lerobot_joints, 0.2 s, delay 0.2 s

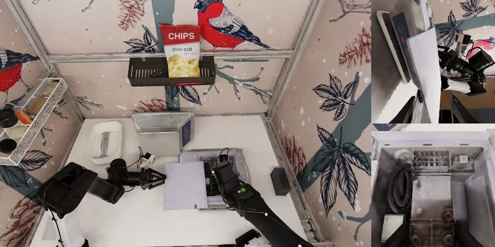R joints 26 53 33 -32 16 19, 255 -236 117, 64 0 -77, 1 -100 0, 57. L joints -25 110 33 71 65 -76, 263 5 124, -2 -100 -6, -14 -6 99, 43. Camera -125 -85 900, 67 -1 -74, -3 -100 -1
{"right_j1.pos": 26.1, "right_j2.pos": 53.3, "right_j3.pos": 33.4, "right_j4.pos": -32.4, "right_j5.pos": 15.7, "right_j6.pos": 18.7, "right_grip.pos": 64, "left_j1.pos": -25.3, "left_j2.pos": 110.2, "left_j3.pos": 32.8, "left_j4.pos": 70.8, "left_j5.pos": 65.5, "left_j6.pos": -76.1, "left_grip.pos": 48}

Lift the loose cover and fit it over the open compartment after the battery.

{"right_j1.pos": 26.1, "right_j2.pos": 53.3, "right_j3.pos": 33.4, "right_j4.pos": -32.4, "right_j5.pos": 15.7, "right_j6.pos": 18.7, "right_grip.pos": 18, "left_j1.pos": -27.6, "left_j2.pos": 112.7, "left_j3.pos": 34.3, "left_j4.pos": 71.1, "left_j5.pos": 62.4, "left_j6.pos": -83.3, "left_grip.pos": 47}
